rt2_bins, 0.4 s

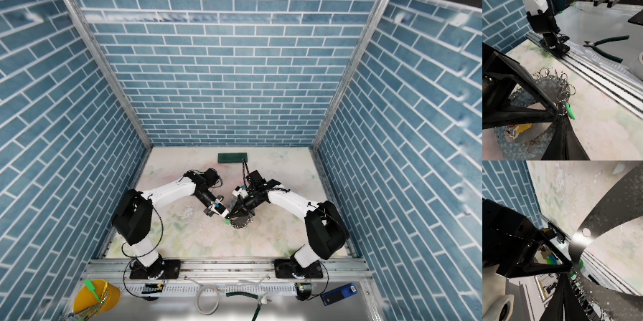R 181 -16 156, -32 80 -51, -7 -56 -83, 1. L 179 6 141, -45 -67 -59, -73 66 -18, 1. Camera -131 -50 894, 65 -1 -76, -1 -100 1

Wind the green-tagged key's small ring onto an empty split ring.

0 128 128 128 128 128 128 254 128 128 128 128 128 128 255
